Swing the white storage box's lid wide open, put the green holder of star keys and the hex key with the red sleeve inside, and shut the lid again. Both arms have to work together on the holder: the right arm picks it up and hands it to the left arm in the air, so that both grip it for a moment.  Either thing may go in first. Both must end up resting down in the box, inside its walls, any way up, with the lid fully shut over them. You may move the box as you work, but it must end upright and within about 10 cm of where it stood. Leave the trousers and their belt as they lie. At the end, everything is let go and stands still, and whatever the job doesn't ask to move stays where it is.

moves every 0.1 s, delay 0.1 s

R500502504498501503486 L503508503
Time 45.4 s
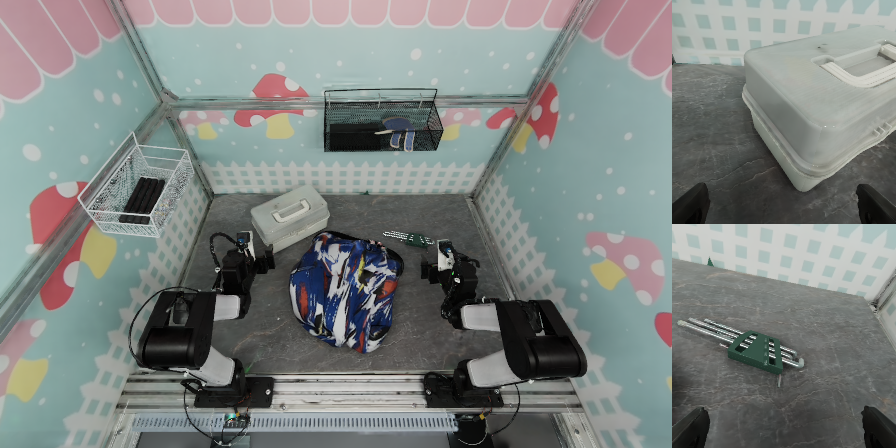C552 R580699373499533594598482507094 L432697377501531595600493501094

R499503508496502506486 L506516505500499502500
R498506514492504511492 L510528510500499503500
R497506520489506515500 L512531513501498504500
R498506516490505513500 L508518512504498504500
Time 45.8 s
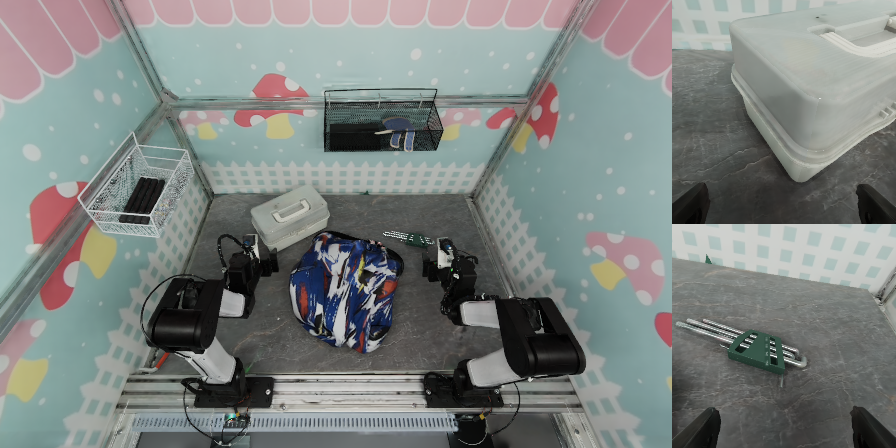C552 R579700376500538593599489505081 L436708378501538593600495500094

R497510513488506515500 L504505518507497504500
R496514512485507516500 L501497524509497503500
R495513516483509519500 L497496528508498503500
R494511517482510520500 L494498526506499502500
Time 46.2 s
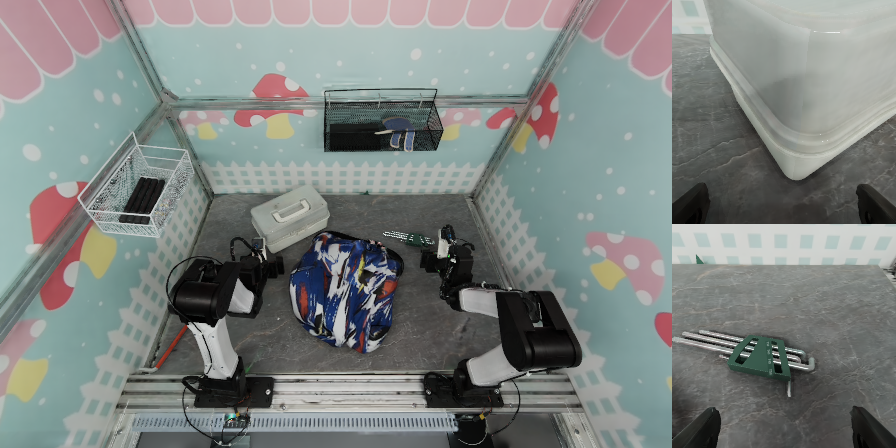C552 R579701382500548588600503498081 L437714383499536593600498502094

R494512514481512520500 L488495523505499502500
R493515510480512520500 L484494522504500502500
R493516508480513520500 L477496520503500501500
R493515506479514519500 L475498519
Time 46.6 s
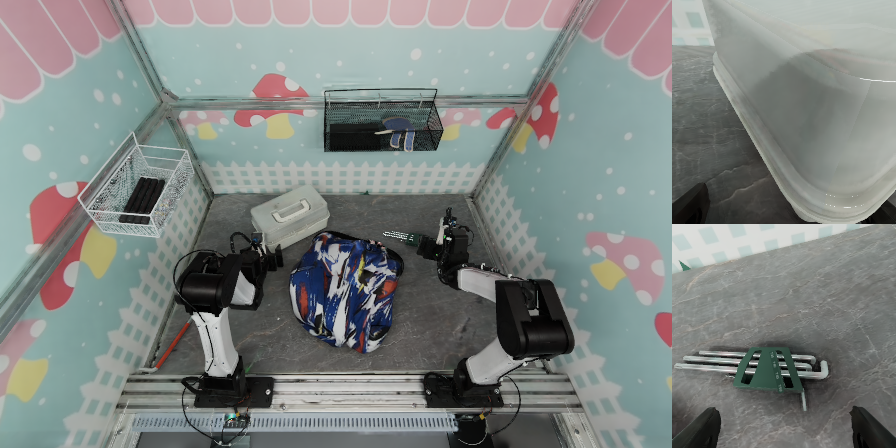C552 R578701389500560580597520485081 L433713389498533594600498503094

R493513506480515518500 L473500520
R492511506480515518500 L472501520
R493512504480516517500 L474502521
R494513502479517516500 L475503521
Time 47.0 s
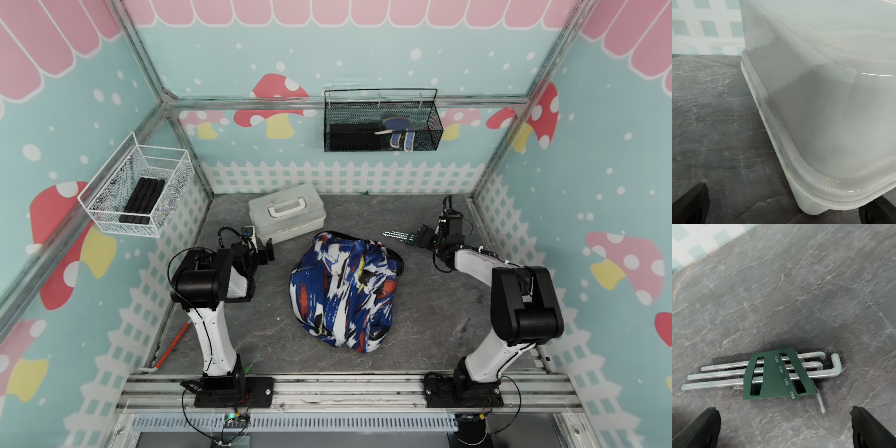C552 R577702394500572569589532467081 L424712395497531595600498504094

R494513500479517515500 L477503522
R493511499479518515500 L477504523
R493511498479519514500 L479504522
R493510497479519513500 L481505521
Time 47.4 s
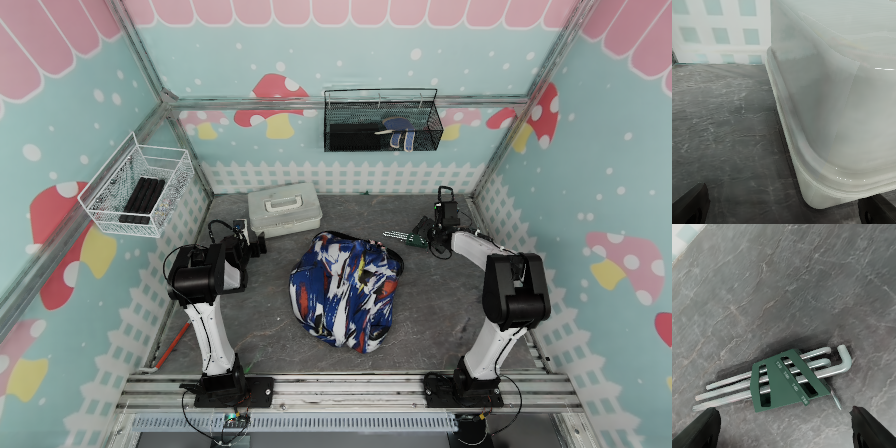C552 R576704398500582557576537447081 L416712403497531595600498504094

R493510496479520512500 L488505513
R493510494479520512500 L494505507
R493510493479521511500 L498505502
R493510492479522510500 L499505502
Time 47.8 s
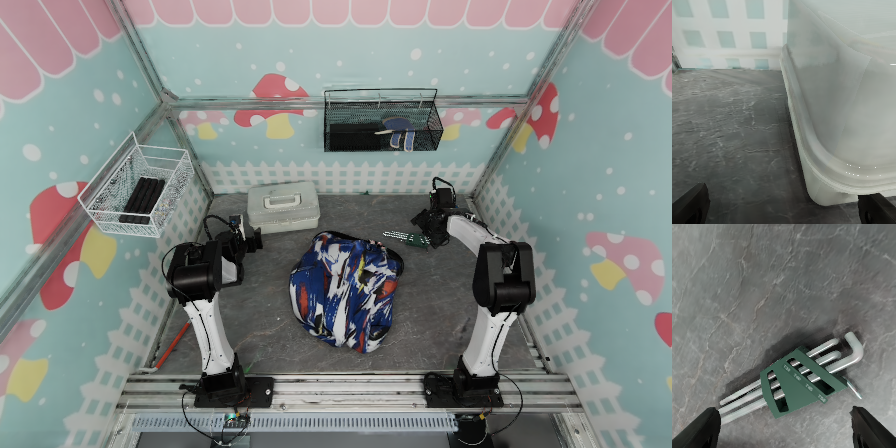C552 R575705403499591542558535426081 L414712406497531595600498504094

R494509492480523509500 L499504502
R494508491480523508500 L499504502
R494507490480524508500 L499504501
R494506490481524507500 L498502501
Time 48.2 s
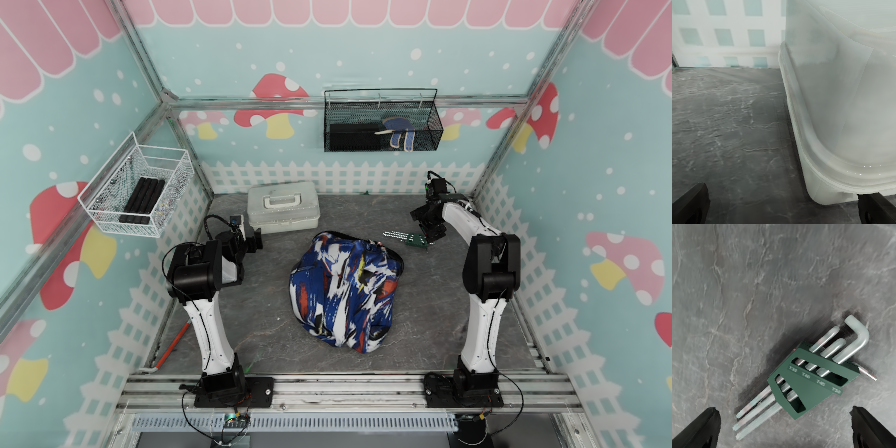C552 R574705406499595532539529413081 L414713406498532595600498503094

R494506488481525506500
R493506487481525506500
R493506486482526505500
R494506485483526505500
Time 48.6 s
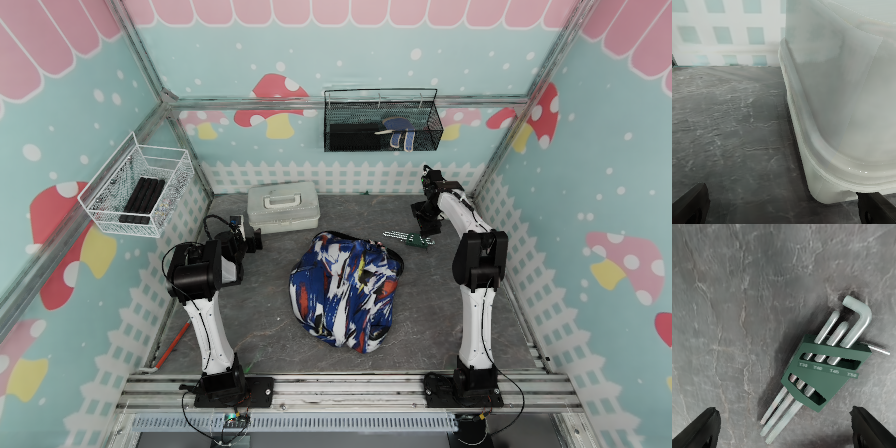C552 R573705409498597522516522404081 L414713406498532595600499502094

R495507481483526504500
R495507481483526503500
R495507479485522502500
R496508478486518502500
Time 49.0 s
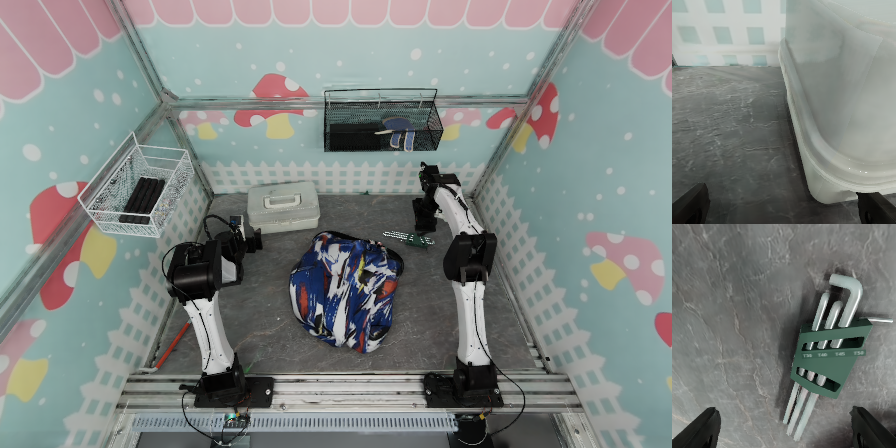C552 R572705411498599516491516402081 L414713406498532595600499502094

R497508475487512501500
R498505482490507500500
R498505485492503500500
R498505487493501500500
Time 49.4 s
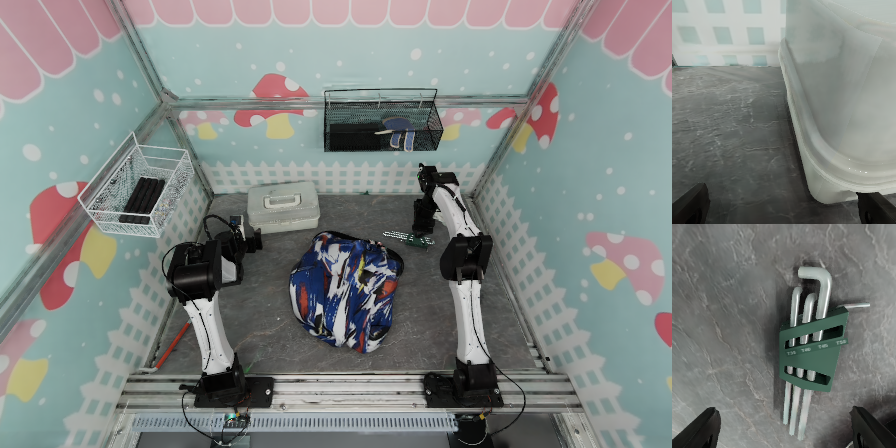C552 R572705409498599511482511402081 L413713406498532595600499502094

R498506486492501499500
R498506486493501499500
R498506488494500499500
R499504490495500499500
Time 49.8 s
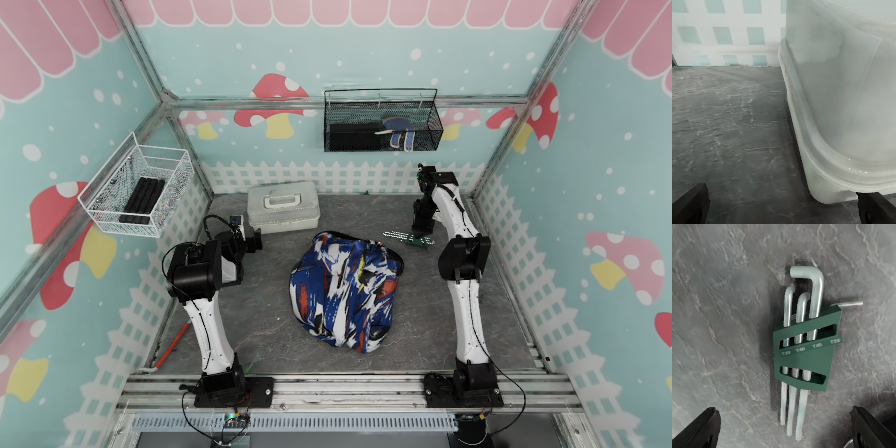C552 R572707406498600506481506402081 L413713406498532595600499502094

R500497496
R501496500
hold
R501503500
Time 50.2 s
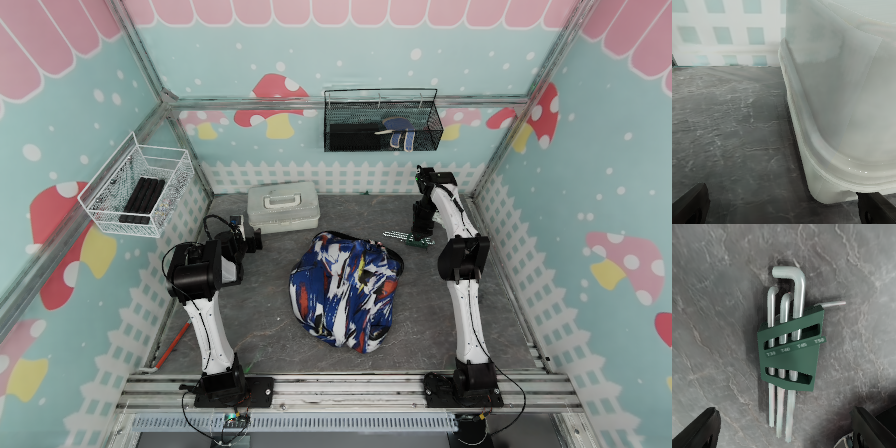C552 R571706405498600505481504402081 L413713406498532595600499502094

R501503500
R501503500
R501502500
hold
hold
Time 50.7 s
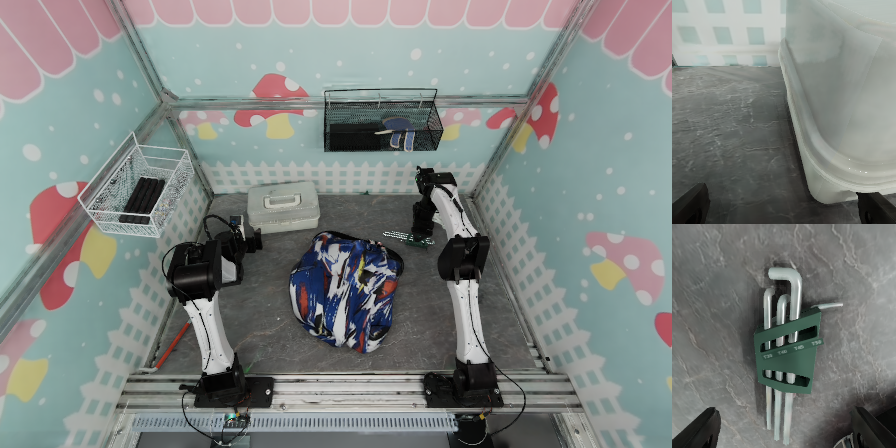C552 R571707404499600504481503402081 L413713406498532595600499502094

R501499502
R501499502
R501499502
hold
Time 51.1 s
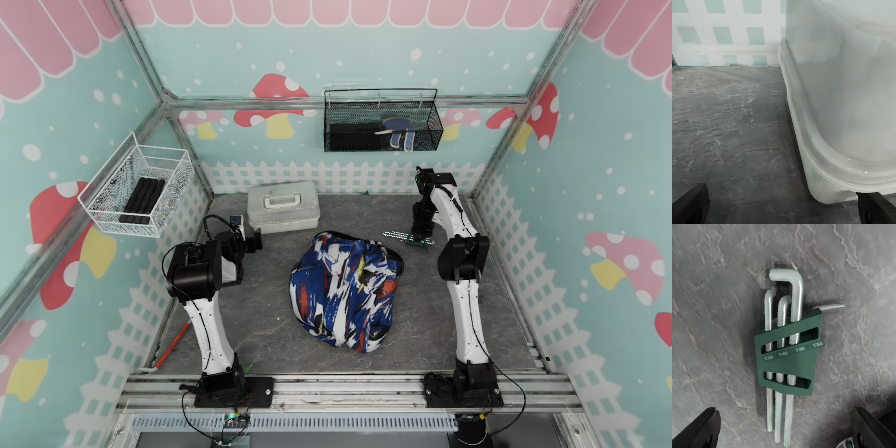C552 R572707405499600504481504402081 L413713406498532595600499502094

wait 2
L504499492
L508498484
L519494476501499500500
L529488473502498501500
L539473485507497501500
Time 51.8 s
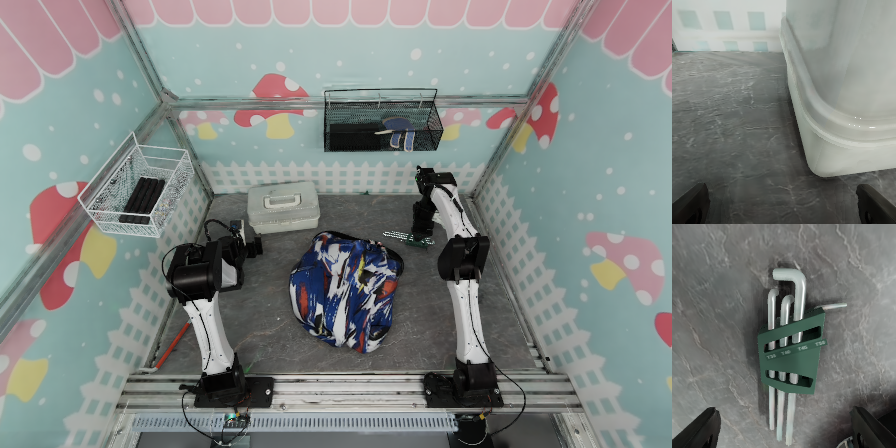C552 R572706405499600505481505402081 L416717400496536593600499505094

L544463497510495501500
L538465502511494501500
L534469501509491500500
L532472500509490500500
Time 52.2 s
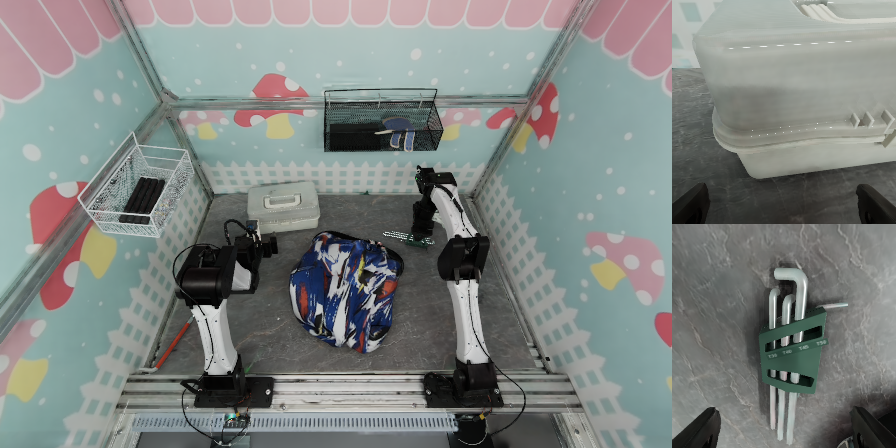C552 R572707405499600505481505402081 L431709401495528596600501505094

L531471500508490500500
L529469502509491500500
L524468503509491499500
L518471503508491499500
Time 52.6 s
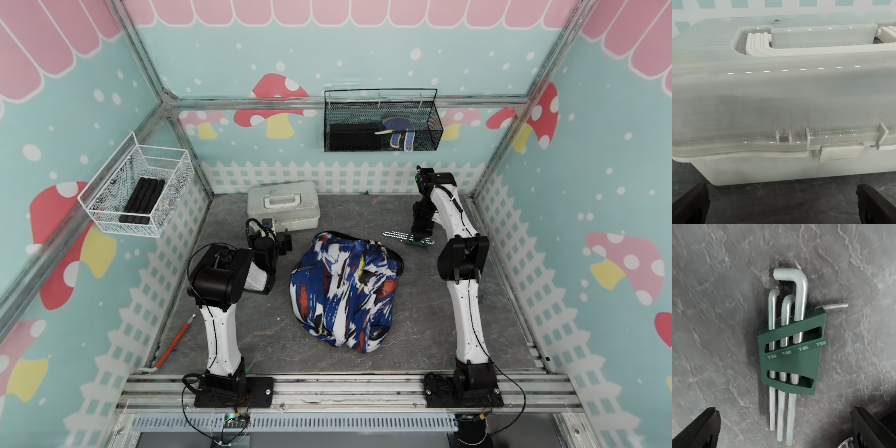C552 R572707405499600505481504402081 L443705402488523597599502512094

L514475501507493499500
L512479500505494499500
L508483498504496499500
L508485498503497499500
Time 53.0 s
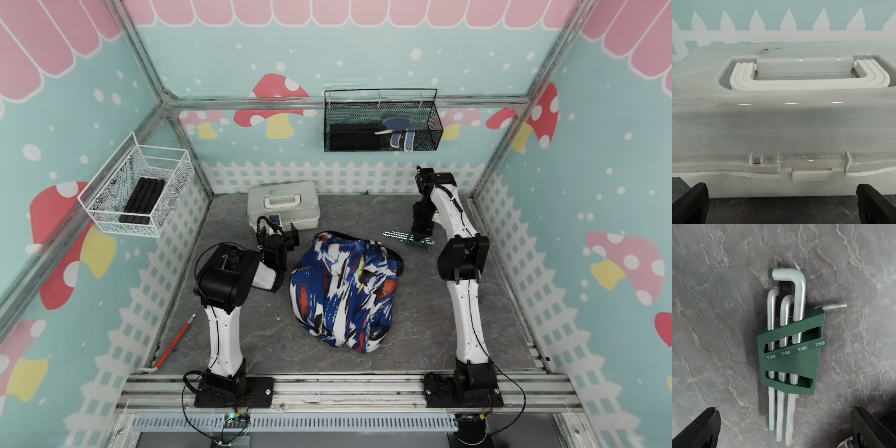C552 R572707405499600505481504402081 L446701403483519597599501517094

L509486498503497499500
L511485499503498499500
L513486499503498499500
L512488498
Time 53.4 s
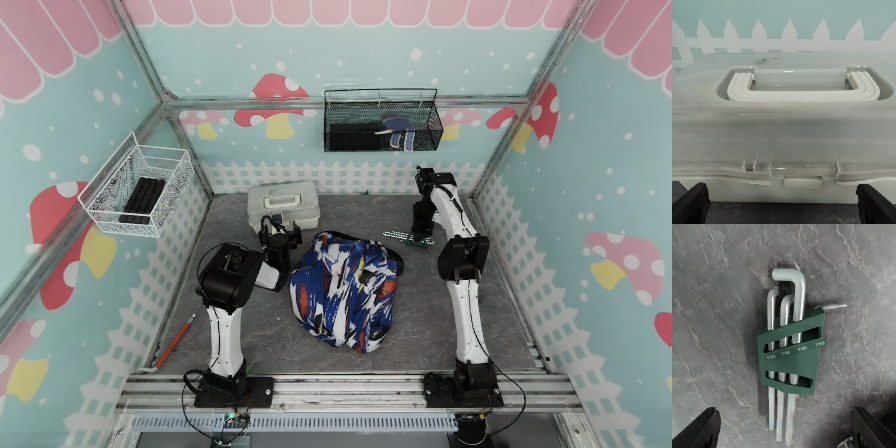C552 R572707405499600505481504402081 L448699403481516597598501519094

L510490498
L507492497
L505494497
L504494497
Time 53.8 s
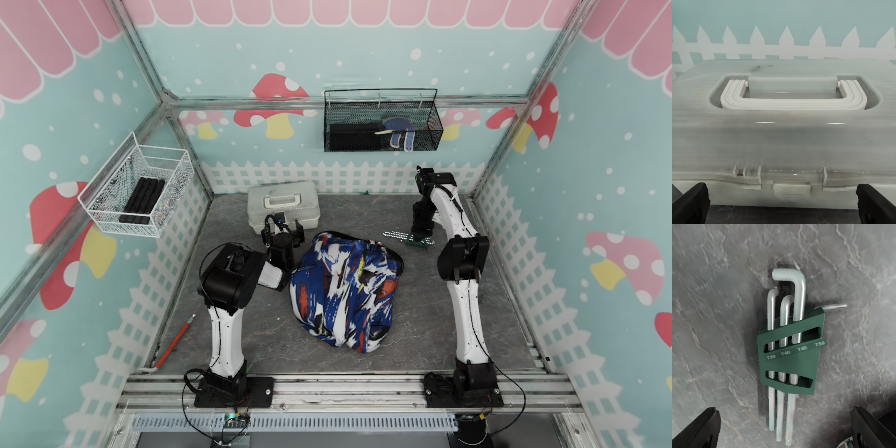C552 R572707405499600505481504402081 L450698403480516597598501520094

L505494497
L505493497
L505493497
L503493498
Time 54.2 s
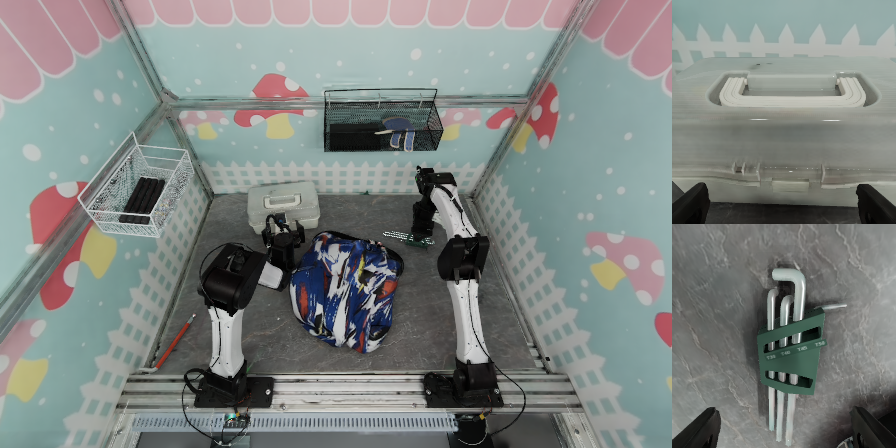C552 R572707405499600505481504402081 L451698403480516597598501520094

L501496499
hold
L499502499
L499502499
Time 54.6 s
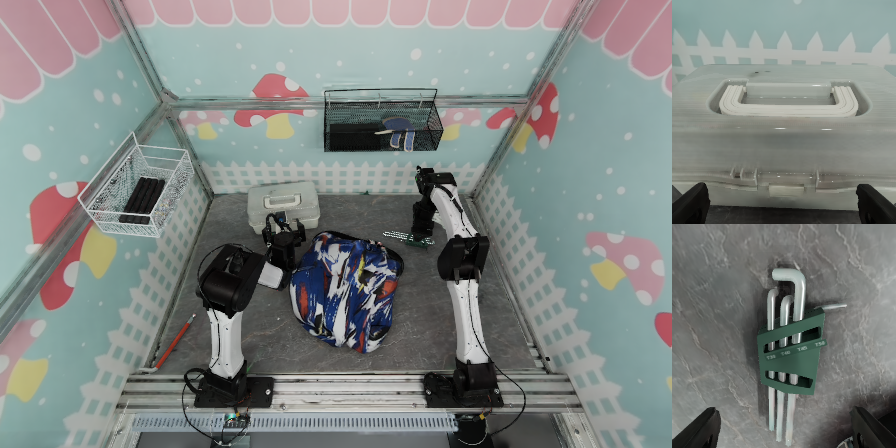C552 R572707405499600505481504402081 L451696403480515597598500520094

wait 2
R500504499 L495504505500502501500
R500508499 L491507512500504501500
R501517499500502501500 L491508516500505501500
R502513503504503501500 L491509519501504501500
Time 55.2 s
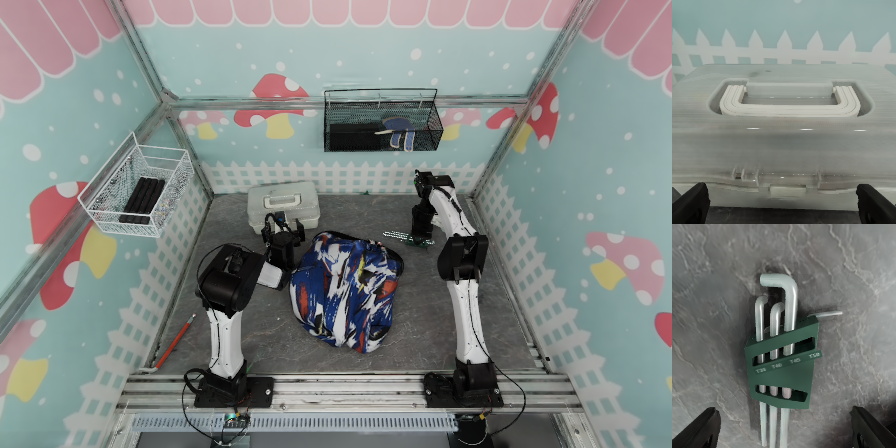C552 R572714403500600498481498402081 L449696404481515597598499519094

R500502508507503501500 L497510516500504501500
R499493512510503501500 L501510513500504501500
R499488515511502501500 L501509511500504501500
R499490511509502501500 L500508511500503502500
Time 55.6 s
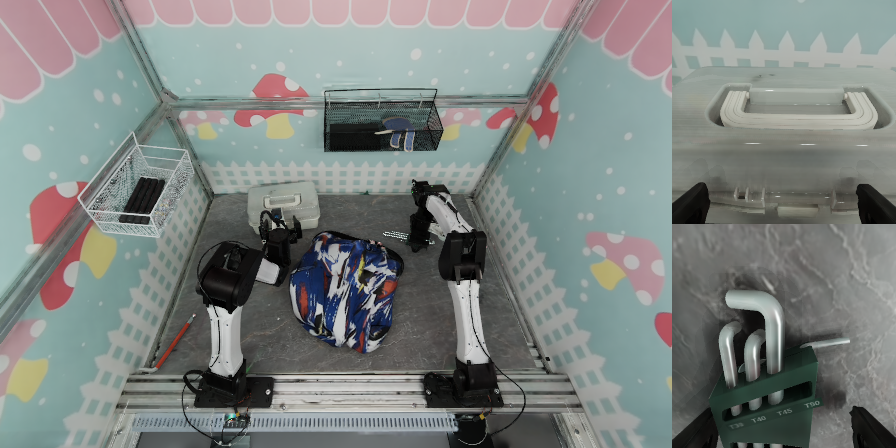C552 R572721402500600498479498402081 L448697408483515597598498517094

R500490510507501501500 L499509510
R500490508507501501500 L499509509
R500490507506501501500 L499509509
R500493505505501501500 L498509509
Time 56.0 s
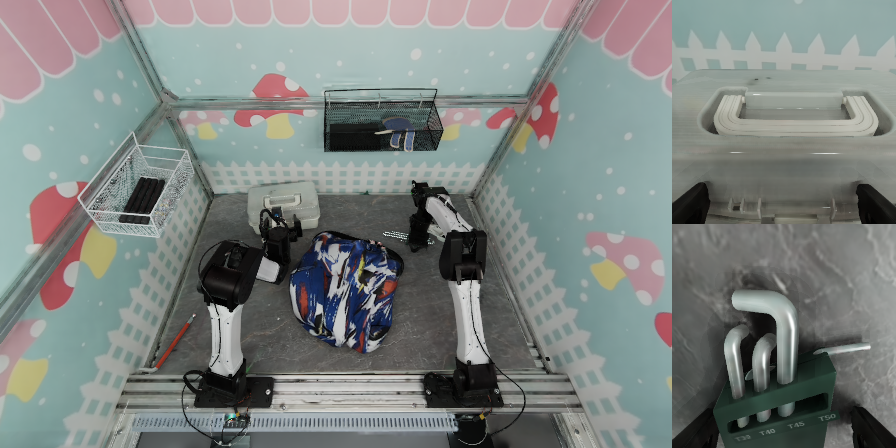C552 R572722403500600500478500402081 L448697409484514598599499517094

R500496506505501501500 L498510510
R500497506505501501500 L498510509
R500497506504501501500 L498511507
R500497506504501501500 L499511505
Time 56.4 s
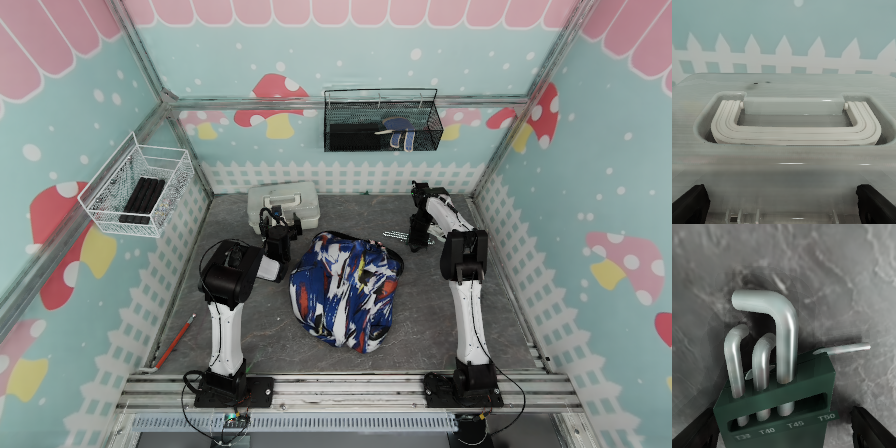C552 R572722403500600501478501402081 L448697410484514598599498517094

R500497506504501501500 L499511505
R500497506504501501500 L499511505
R500497506504501501500 L499511505
R500498505503501501500 L499510504
R500498504503501501500 L499506502
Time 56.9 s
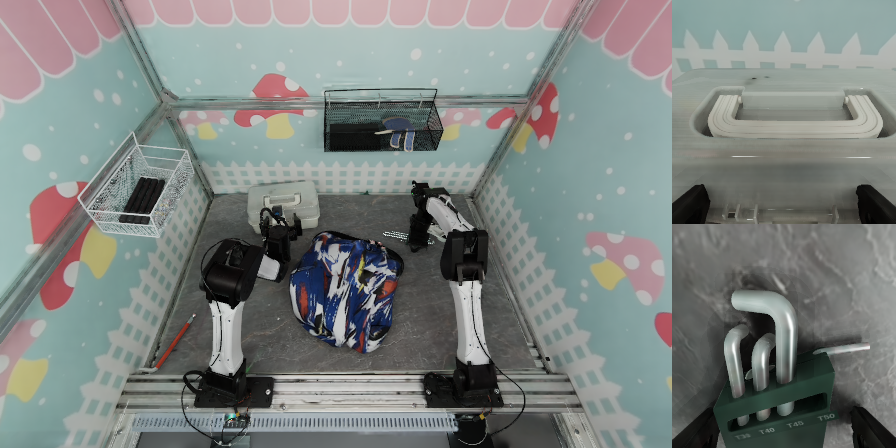C552 R572722403500600502478502403081 L447700411484515598599500516094

R499498504 L499501501
R499498504 L500498501
R500498504 L500498501
R500499502
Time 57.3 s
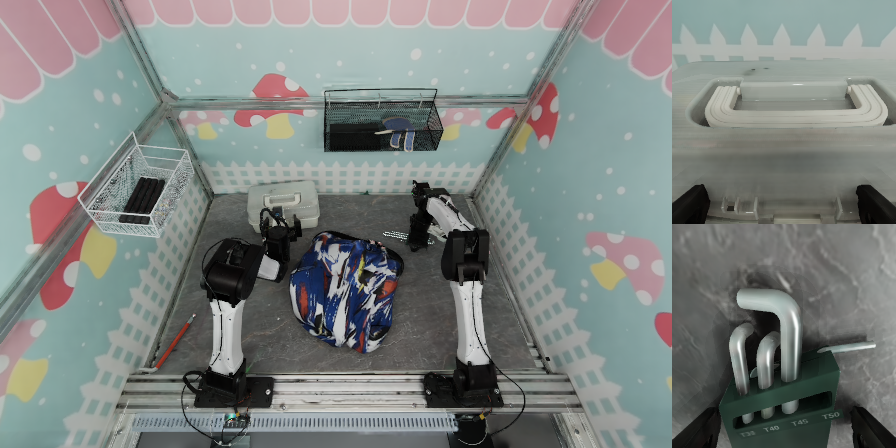C552 R572722404499600504477504403081 L447700412485515598599501515094

hold
hold
hold
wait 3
R500499499499499500460 L500502500
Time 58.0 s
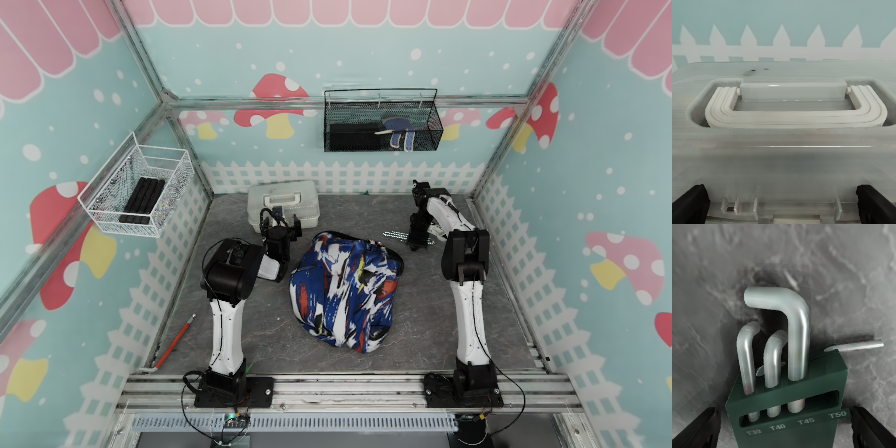C552 R572722405499600505477504403071 L447700412485515598599501515094

R499499500500499500460 L500505500
R500499499499499500460 L500506500
R500500498499499500460 L500508499
R500499498499499500460 L500509499
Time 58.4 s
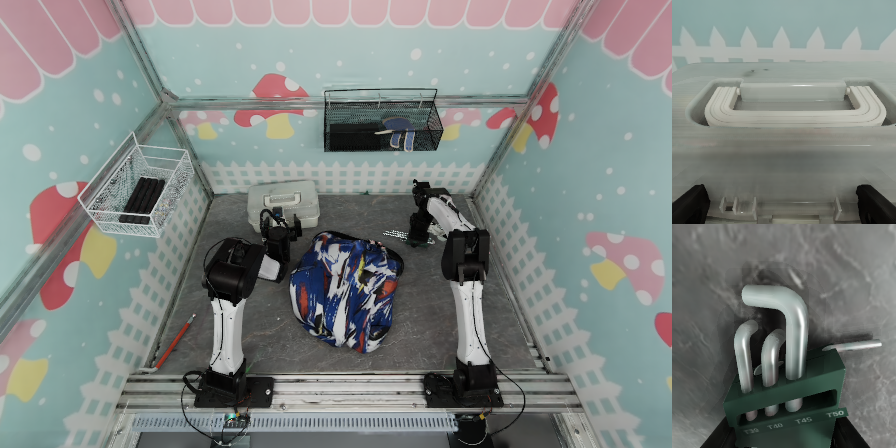C552 R572722405499600505477505403051 L447700412485513598599500515094

R500499498499499500460 L500509499
L499509498
L499509498497499500500
L499509498497499500500
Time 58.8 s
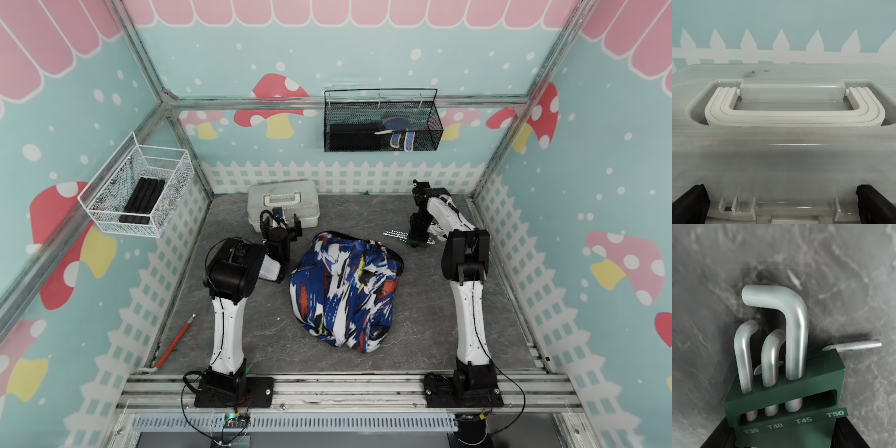C552 R572722405499600505478504403051 L447700412485512598599499515094

L499509498497499500500
L499509498497499500500
L499509498497499500500
L500508498497500500500
L500508498497500500500
L500508498497500500500
L500508498497500501500
L500508498497500501500
L500508498497500501500
L500508498497500501500
L500508498497500501500
L500508498497500501500
L500507498497500501500
L500507498497500500500
L500507498497500500500
L500507498
L500506499
L500506499
L500504499498500500477
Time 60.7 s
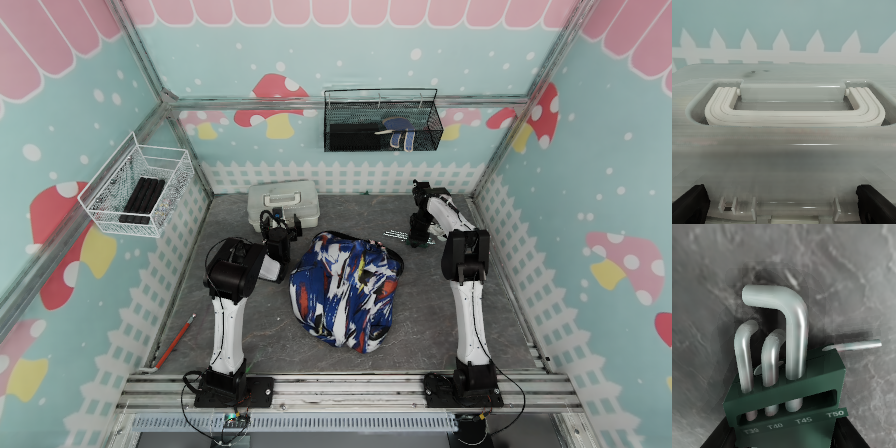C552 R572722404498600504478504403051 L447700412485512598599499515094

L500503500498500500477
L500503500498500500487
L501503500
L501503500
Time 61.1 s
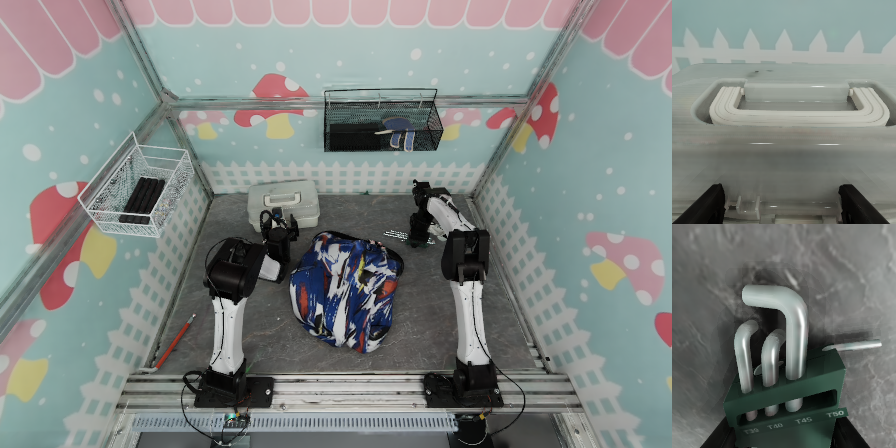C552 R572722404498600504478504403051 L447700412484512598599499516073

L501503500
L501503500
L501503500
L501503500
L501503500
R500490500 L500500500
R500479500 L500497500497501500500
R496467502501499501490 L500492500496501500500
R492462501502498503490 L500488499495501500500
R479468501504495507490 L498482496494501500500
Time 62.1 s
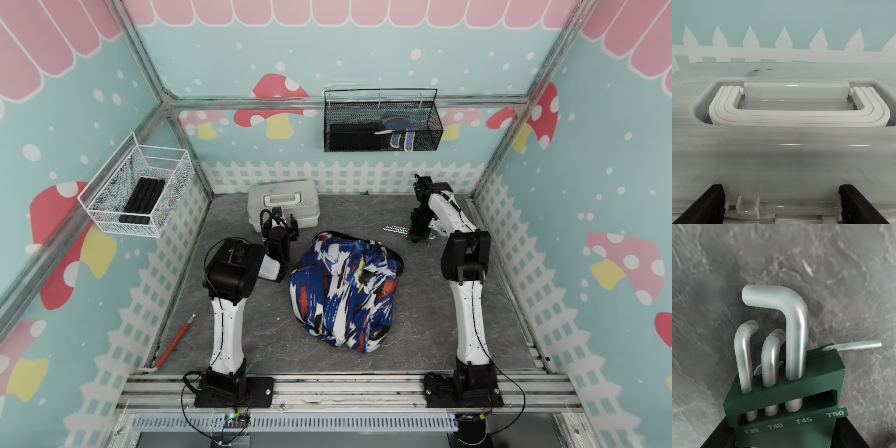C552 R571712408497600509478509403051 L447700412484515598599499516073

R467477500506491511490 L496475494495501500500
R472484499504492510490 L496476496
R464476505510490512490 L494469494499500500500
R458464513516488514490 L492463492501500500500
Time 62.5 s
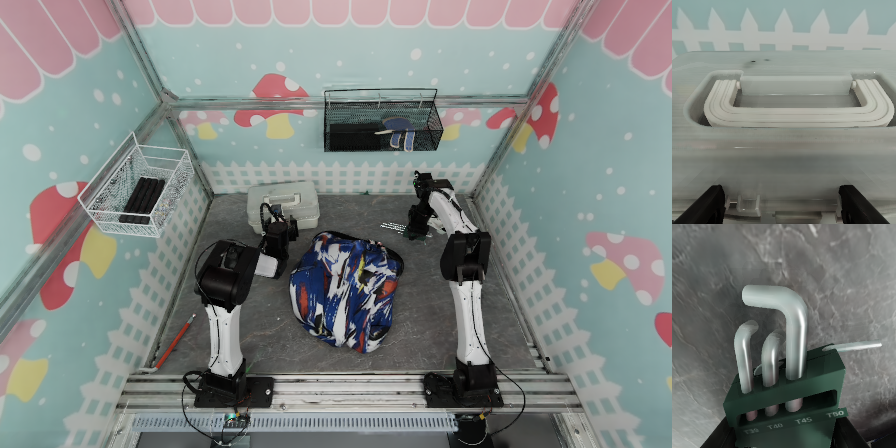C552 R566712407489599508482506402051 L447700410485526595599500516073

R465465512515490512490 L492462493
R460459515518488513490 L491457494502500500500
R457457516520487515490 L490452495501500500500
R453456516522485517490 L488448495497500499500
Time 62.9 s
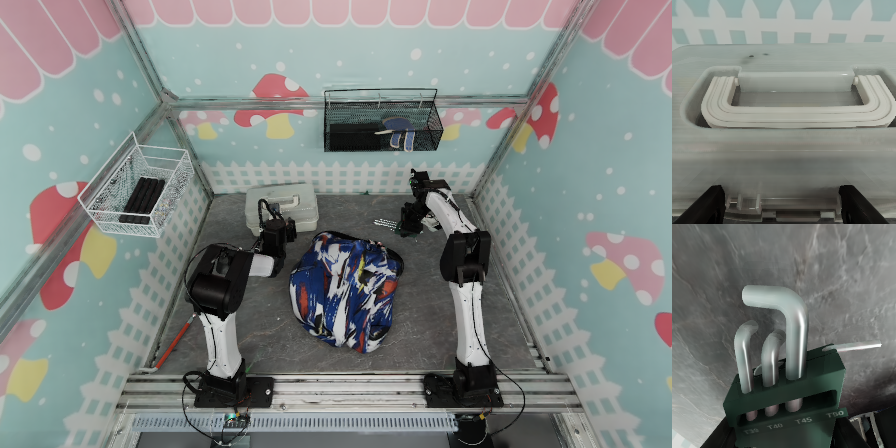C552 R557709409477596516489514402051 L446698406486535593599501515073

R448453517524483518490 L487445497495500498500
R447450518526483519490 L488444500495500498500
R447448518527482519490 L488445501495499498500
R448447517528482519490 L488447501496499498500
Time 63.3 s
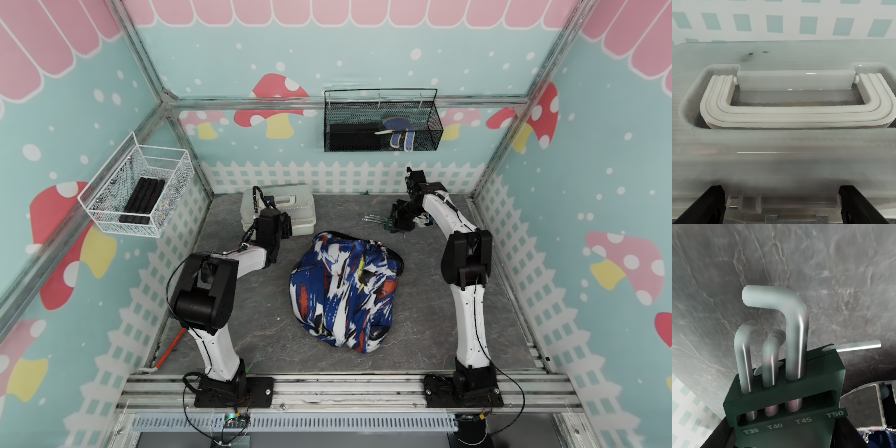C552 R545705411461589524499526403051 L443693404487550586599501515073

R448445518529481519490 L487448501496499498500
R449443516530481518490 L488449503498499498500
R448441515531481518490 L489450505498499498500
R449439512532481518490 L490452506499499499500
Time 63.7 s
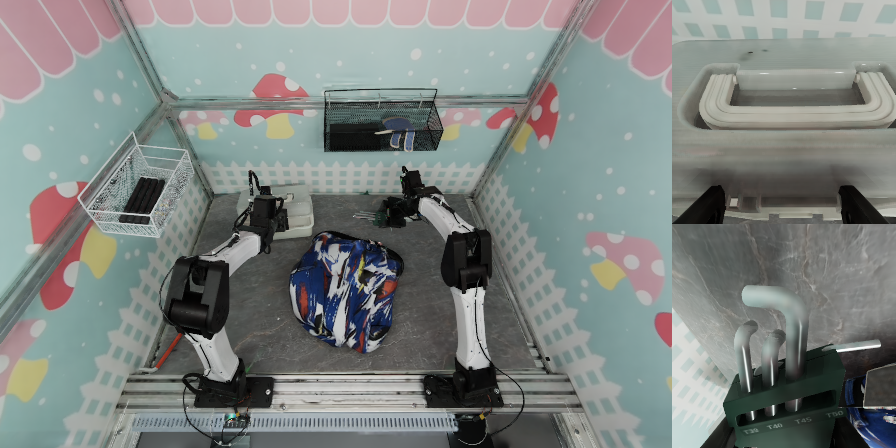C552 R534700414446578531508541409051 L441688403488562578599501515073

R450437511533480518490 L491453509500499499500
R451434510534480518490 L492456512502499499500
R462439509529484515490 L493460514506500499500
R463437507530484515490 L493461515506500499500
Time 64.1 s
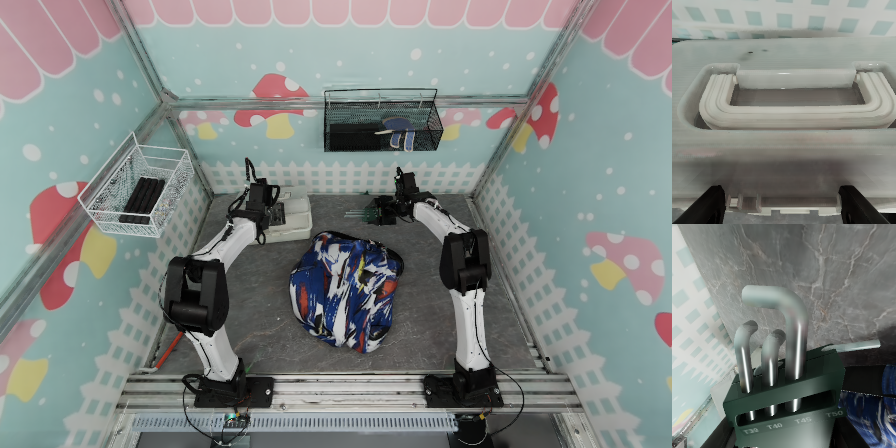C552 R523696415433565535514558420051 L440684403489571570599501515073

R463435504531484515490 L493461517506500499500
R460434502533482515490 L493459520505499499500
R462434499531483514490 L493460521505499499500
R466434499530484513490 L493460522506499499500
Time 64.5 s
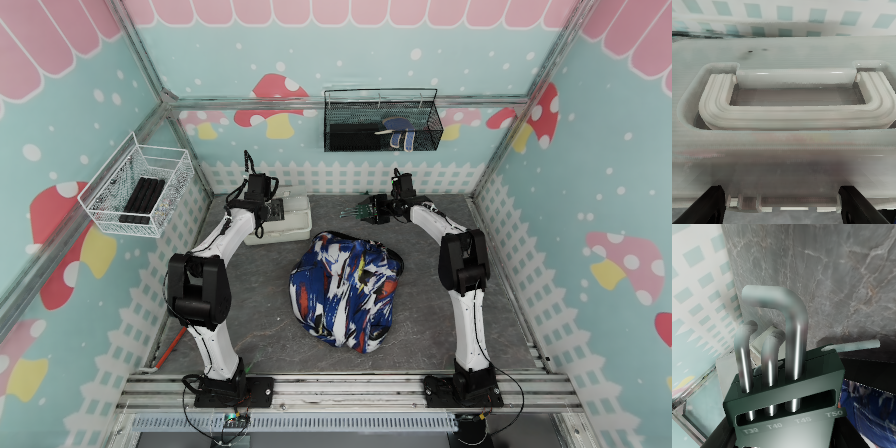C552 R517692416425555536516569429051 L439681404489576565599501515073

R475440498525488511490 L493461524507499500500
R482445498521491509490 L493461525508499500500
R486448498518493508490 L493462526508499500500
R487449497517493507490 L493462527508499500500
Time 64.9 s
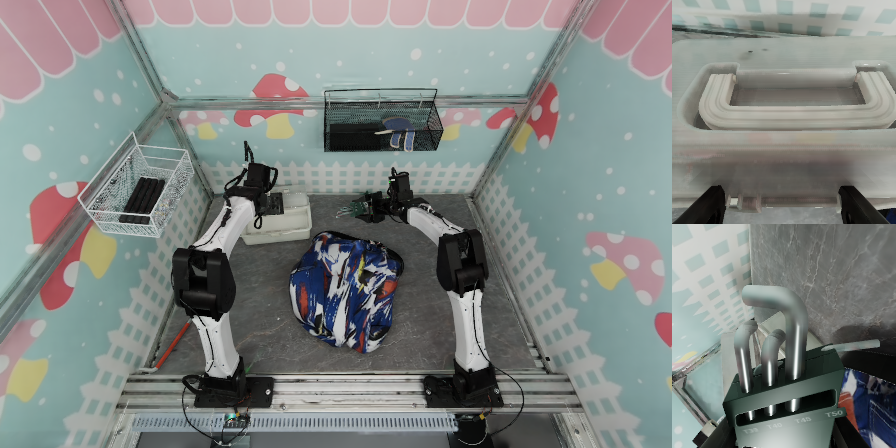C552 R513690416421550536517574435051 L439679407490580559599501515073

R487450497517493507490 L492462527509499500500
R488451497516494507490 L492462527510499500500
R489453498516495506490 L492463527512499500500
R491461500513496505490 L492463528513499500500
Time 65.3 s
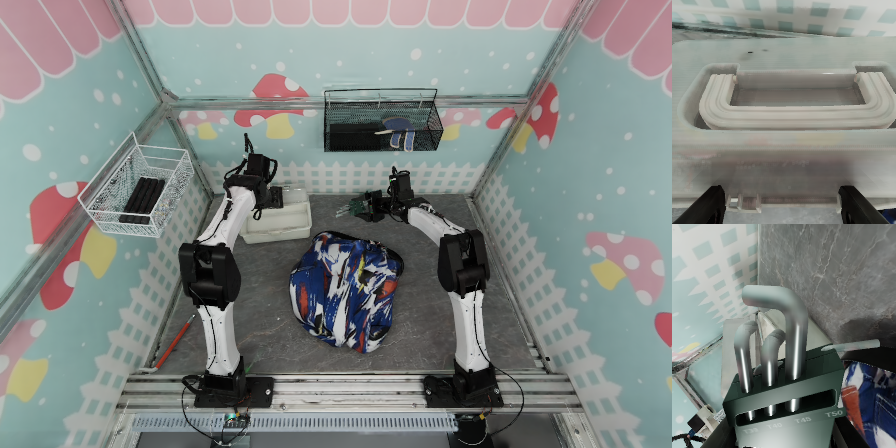C552 R512684415419545536517578440051 L439677410491583555599501515073

R494474502510498504490 L492463530514499501500
R498491504505499502490 L492462531514500501500
R501503505 L492463529515500501500
R502508503 L492463527515500501500
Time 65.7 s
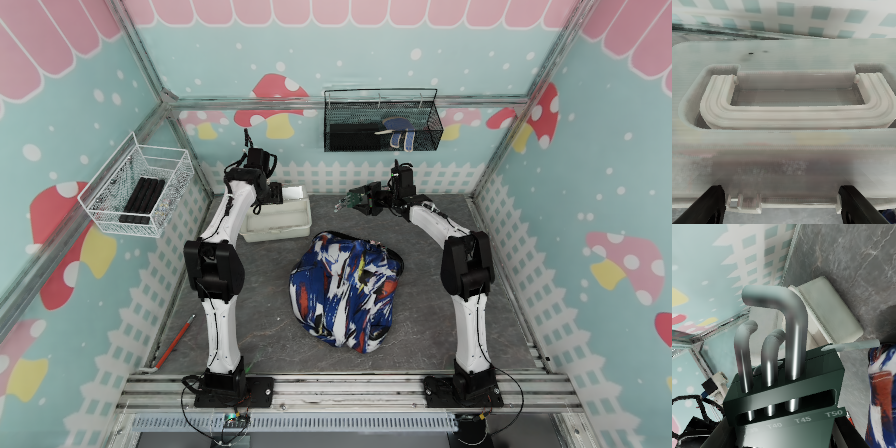C552 R510675415415538538515585449051 L438676413491584553599501515073

R502509503 L492463527515500501500
R502509503 L493463527515500501500
R502508503 L492463528515500501500
R502508503 L493464527515500501500
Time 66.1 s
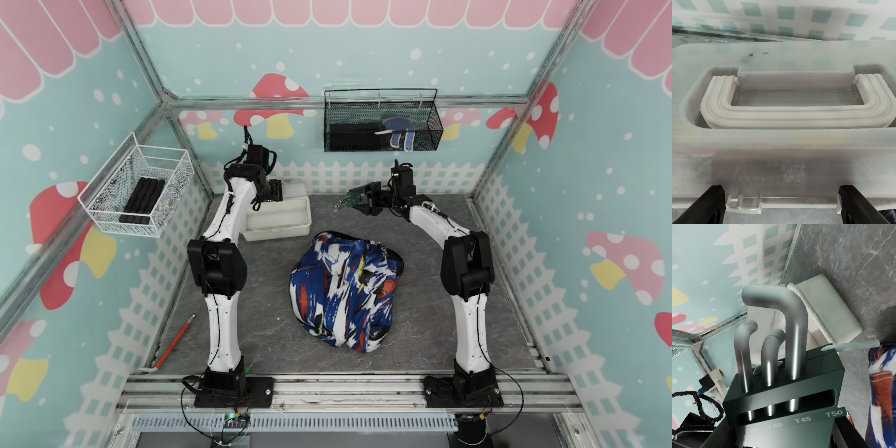C552 R510675415415538538515585449051 L438676415491585552599501515073

R502508503 L493464527515500501500
R501508502 L493465525515500501500
R500508502 L493466523516500501500
R500507502 L493467522516500501500
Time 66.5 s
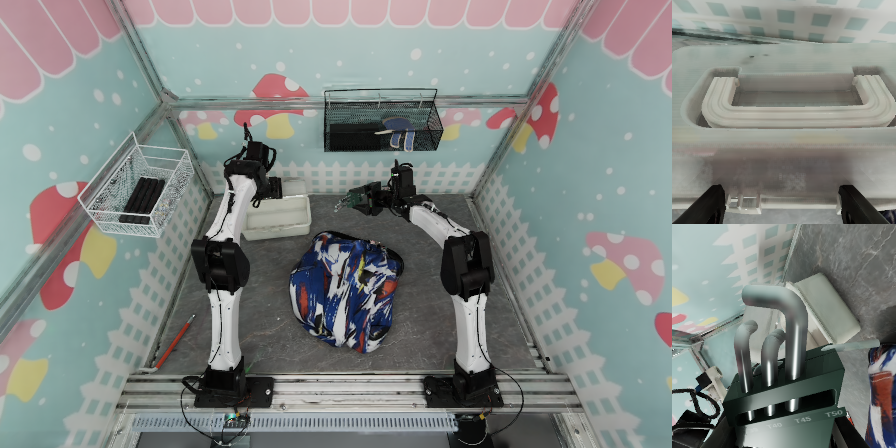C552 R510675415416538538515585449051 L437675416491585552599501516073

R501506502 L494467522516500501500
R501502501 L494467522516500501500
L494467522516500501500
R500498501 L494467522516500501500
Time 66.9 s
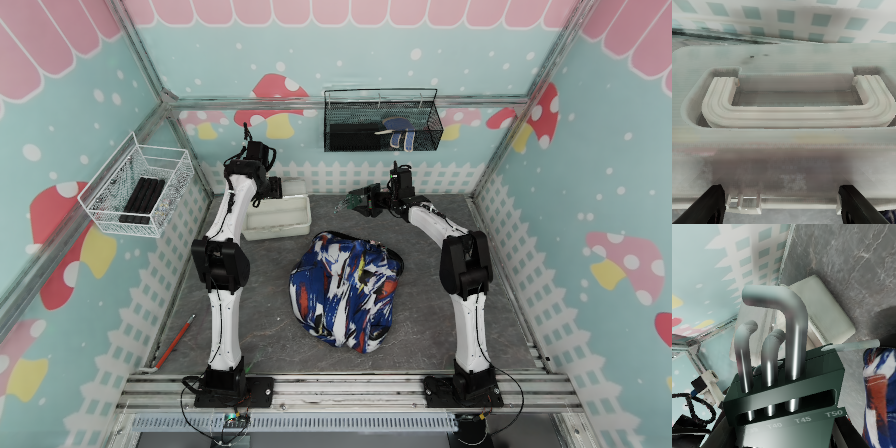C552 R510677415416539537516584448051 L437675416491585553599501515073

R500498501 L494468521515500501500
R500498500 L496471518514500501500
R501497500 L498476514511500501500
R500497500 L501482509508500501500
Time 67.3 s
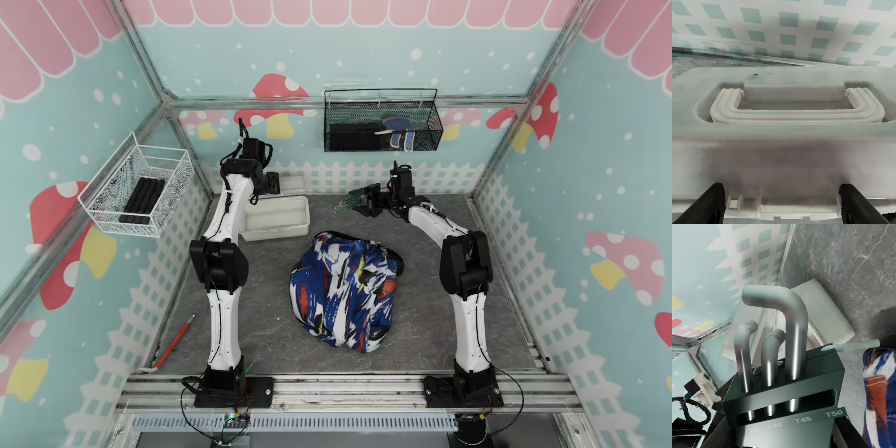C552 R510677415416539538516584448051 L435670420491580560599500516073

R500497500 L501486505505500501500
R500497500 L502488502504500501500
R500498500 L502490500
R500498500 L502494499
